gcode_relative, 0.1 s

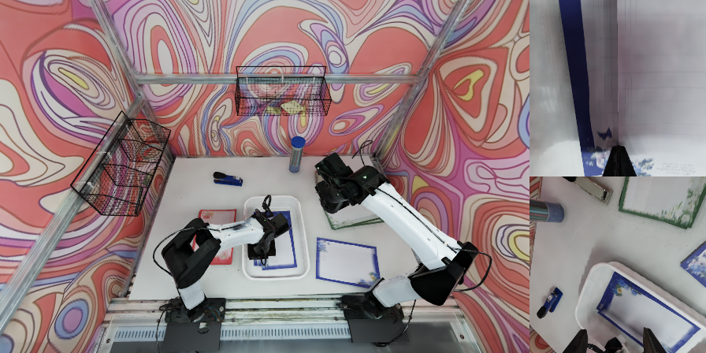R 294 -142 257, 45 6 -89, -80 -41 -43, 44. L 180 79 23, 1 3 -100, 6 -100 -3, 1. Camera -123 64 882, 64 0 -77, -1 -100 0

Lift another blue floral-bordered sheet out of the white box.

T1 G91 G1 X1.7 Y8.4 Z7.9 A-0.1 B-1.1 C0.9 S44.4
T2 G91 G1 X-1.0 Y4.1 Z13.6 A0.6 B-0.5 C-1.1 S0.0
